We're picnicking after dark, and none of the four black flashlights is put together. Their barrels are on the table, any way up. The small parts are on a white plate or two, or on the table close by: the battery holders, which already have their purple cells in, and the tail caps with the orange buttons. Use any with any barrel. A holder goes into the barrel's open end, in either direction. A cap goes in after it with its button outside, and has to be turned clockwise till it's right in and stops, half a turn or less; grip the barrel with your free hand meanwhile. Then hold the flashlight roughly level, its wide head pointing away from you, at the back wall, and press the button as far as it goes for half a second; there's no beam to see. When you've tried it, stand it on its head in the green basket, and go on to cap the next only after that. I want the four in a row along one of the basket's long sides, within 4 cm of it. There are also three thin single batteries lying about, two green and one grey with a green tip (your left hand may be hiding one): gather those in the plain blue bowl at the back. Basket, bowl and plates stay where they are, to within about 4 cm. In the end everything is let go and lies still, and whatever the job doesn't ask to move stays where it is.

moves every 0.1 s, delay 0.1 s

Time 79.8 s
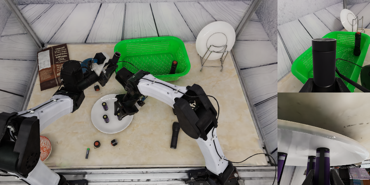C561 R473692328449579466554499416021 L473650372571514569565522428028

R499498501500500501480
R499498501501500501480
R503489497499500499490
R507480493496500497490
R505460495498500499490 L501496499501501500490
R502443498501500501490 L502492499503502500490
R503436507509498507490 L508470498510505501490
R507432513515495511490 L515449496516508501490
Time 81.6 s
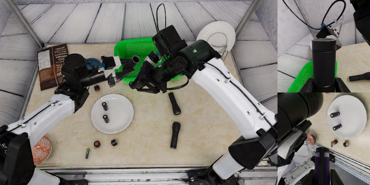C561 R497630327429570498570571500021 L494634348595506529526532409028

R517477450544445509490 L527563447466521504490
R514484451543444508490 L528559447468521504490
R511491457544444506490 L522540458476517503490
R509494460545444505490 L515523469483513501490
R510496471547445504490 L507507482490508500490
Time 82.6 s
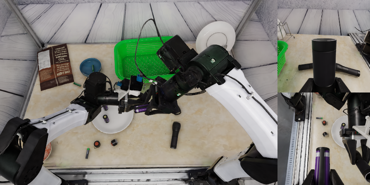C561 R505629310444582490488504599021 L504655330599517502503497400028

R521501533553456483490 L501500494497503500490
R523501540553458479490 L501500496
R525497546550461475490 L501499498
R525493549547464473490 L501499499
R517495544536472477490
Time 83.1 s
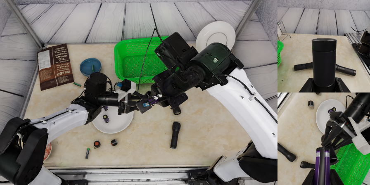C561 R512630321463592516443464574021 L504656329599517499500494400028

R510502537525479481490
R503505526514487487490
R499505518508492492490 L500498501
R498500511505496497490 L500498501
R499495507505497500490 L500498501
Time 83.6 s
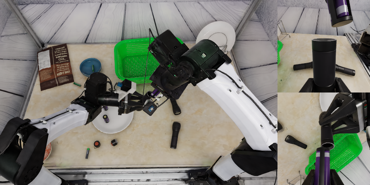C561 R516634332479593529421466552021 L504656329599517499500493400028

R498492505504498502490
R498492504504498502490
R498492503504499502490
R498493503503499502490
R498494503503499502490
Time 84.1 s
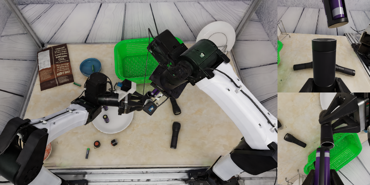C561 R515633332479593530421466550021 L504656329599517499500493400028

R499495502502499502490
R500497501
R501497500
R501498500
R502498499
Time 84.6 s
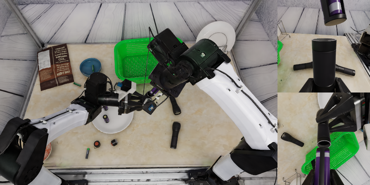C561 R515632333478592532420464549021 L504656329599517499500493400028

R502498499
R502498499
R501498499
R501498499
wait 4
R499504501
R498508502498500498490
R496513504497500497490
R494518506496500497490
R494520511497501497490
R494521515499501497490
R498519515504504494490
R504518515508506490490
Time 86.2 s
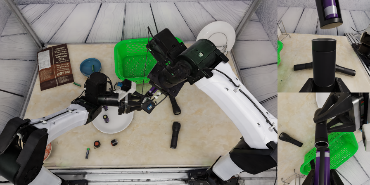C561 R514634335478592533421463548021 L504656329599517499500493400028

R503514510511508488490
R500508503514509489490
R493506497514508492490
R490509493512507494490
R488514494506505497490
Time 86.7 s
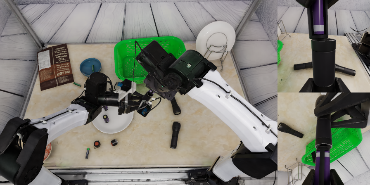C561 R514636335491588547419466548021 L504656329598517499500493400028

R488519495501504498490
R491518498499503499490
R493515498
R493514499
R494512499
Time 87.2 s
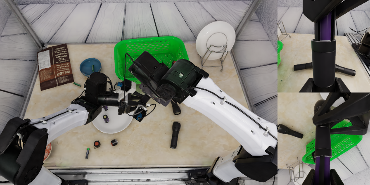C561 R512638334494586550420465549021 L504656329599517499500494400028

R495511499
R495511499
R495511499
R495510499
R496508500
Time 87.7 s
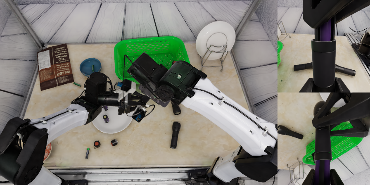C561 R511640333494586550421466550021 L504656329599517499500494400028

R497506500
R498504500
R499502500
hold
hold
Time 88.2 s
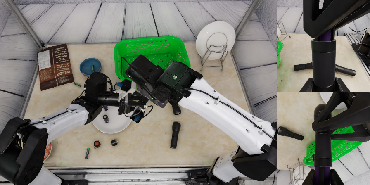C561 R511641333495587549420467550021 L504656329599517499500494400028

R500500500500500500518
R500500500500500500518
R501500500500500500516
hold
R502501500
R502501500
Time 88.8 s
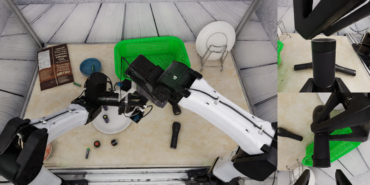C561 R510641333494587549420466550038 L504656329599517499500494400028

R509496494498500496500
R515492488496500493500 L499500500
R504485487496501497500 L490496512503496499490
R489479489497501502500 L481493523505492498490
R463495489494503508500 L464484541509486496490
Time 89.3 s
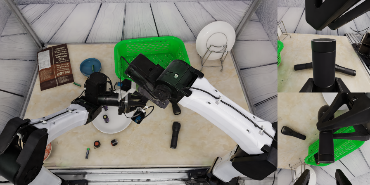C561 R510637331495588548420468551038 L503656330599517501502494400028

R444514487489505510500 L451476555514481495490
R433534481484507510500 L441467559518478494490
R428542477482508510500 L439461556520478494490
R431544471482510510520 L436458548521479495490
R431540469482511511520 L435454543522479496490
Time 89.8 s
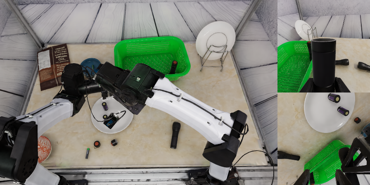C561 R484651325490594533425471560047 L480646353595508531530510405028

R434540465482512510511 L431451537523479497490
R436543462482512509500 L429449532524479498490
R441547458481513507500 L436455523521481499490
R444549454481513506500 L445461516519484499490
R452548457482513504500 L467473508513489500490
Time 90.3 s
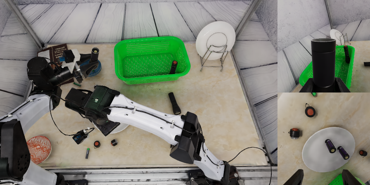C561 R462669312486598516434479572058 L455632365585496553552529420028

R461547460484512502500 L482482505509494500490
R475534473488509501500 L493489503505496500490
R486523485492507500500 L496491502504497499490
R492508494495504501500 L497494502503498499490
R494499499498503502500 L497494502502498499490
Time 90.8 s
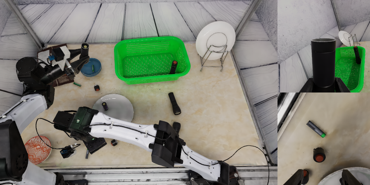C561 R451687300489599502442492581058 L449628366582492557556536425028

R495497500498501502500 L497496502502497499490
R497498500 L497497502
R497498500 L497497502
L497498502
hold
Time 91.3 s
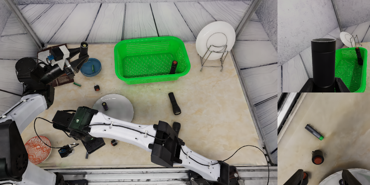C561 R449686299486599501443491582058 L449627367581490558558537427028

R502501500
R502501500
hold
hold
hold
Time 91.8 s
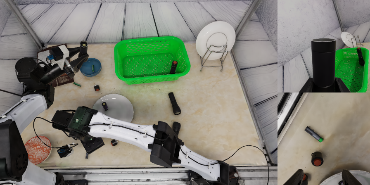C561 R449686299486599500443492582058 L448626367580490559558537427028

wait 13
R506511501501501495500
R512522502502501490500
R512532502502502488500
R510537502501502488500
R508529501501501491500
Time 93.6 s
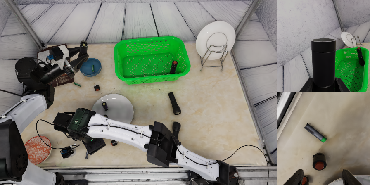C561 R451695300495600500444497583058 L448626367580490559558537427027

R506518500501501494500
R505506500501500497492
R503501500501500498492
R503501500501500498487
R503501500501500498491
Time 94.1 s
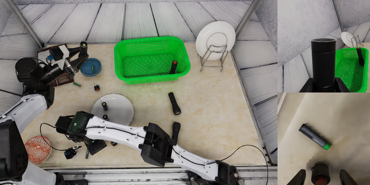C561 R452699300499600500444499583047 L448627367580490559558537427027

R504502500501500498495
R504502500
R504502500
R504502499
R503502499500500499491
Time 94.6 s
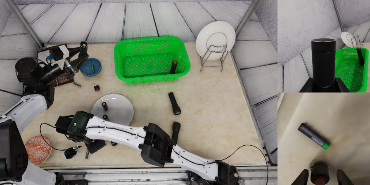C561 R452699300499600501444499583042 L448627367580490559558536427027

R502501499500500499491
R500498499
R498496499
R498496499
R498497499
R498497500500500501467
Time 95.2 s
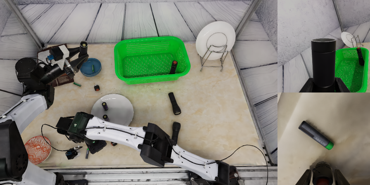C561 R453700300501600500444500583034 L448627367580490559558536427027

R499497500500500501467
R499497500500500501475
R499497501500500501475
R499497501500500501475
R497487501501500503490
R495477501502500506490
R496454503503498510490 L504503499499502501490
R498431505505496514490 L507506497499503501490
R512418510505487512490 L524517490497510502490
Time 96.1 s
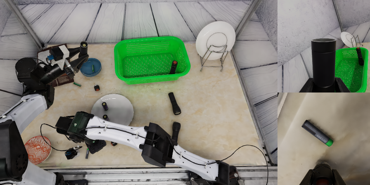C561 R453693300497600502444497583026 L449627367581491559558536427027

R528417516506478509490 L540527483496515502490
R545425519506472504490 L560536474495521503490
R556433524506470502490 L570541468496524503490
R557434527507471504490 L571542464497523502490
R555432525507472507490 L570542462498520501490
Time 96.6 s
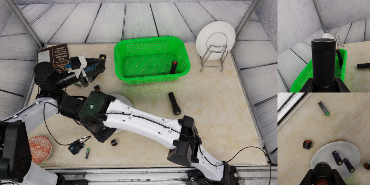C561 R466661306484598507425483564026 L471637355593495537536532413027

R554433524509474509490 L565541457498518501490
R555436524511475510490 L562537454498517501490
R558446530515478508490 L548531460499513501490
R558453537518480506490 L536527468499510501490
R550471540517484501490 L519519485500504501490
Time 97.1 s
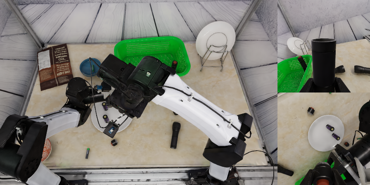C561 R490635318469594517416465540026 L495650334599499511511527404027

R540485542516487498490 L509513497
R521504532510490495490 L503509504
R507515524506492494490 L501509505
R498512515504495496490 L501509505
R495508511503496498490 L501509505
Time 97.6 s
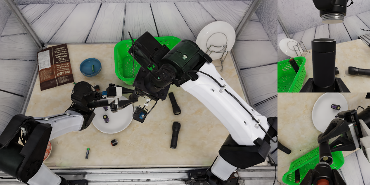C561 R501632328471592524411464529026 L496651332599499510510527404027

R496507510 L501509504
R496507510 L500508504
R496507509 L500505502
R496507509 L500502501
R496506507
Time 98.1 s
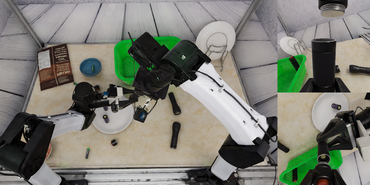C561 R501633329471592525410464526026 L496653333599499512511528405027

R497504505
R499501503
hold
hold
hold
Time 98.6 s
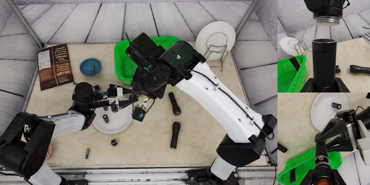C561 R500634330471592525410465525026 L496653333599499512511528405027

hold
R500503503
R499506506500500501490
R499512506499500500490
R499514505497500498490
R496514503497500498490
R494516503496500497490
R495515503496501497490 L500497499
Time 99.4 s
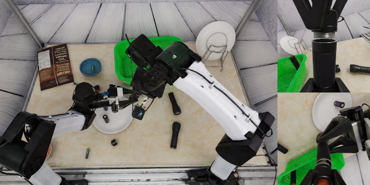C561 R499639332473593524409467526026 L496654334599500512512527404027

R497513502496502498490 L500496499
R498508500493514502490 L501493499
R499507499490526505490 L501492499503501498490
R499507499485544509490 L501492499503501498490
R498507499482557512490 L501492499504501498490
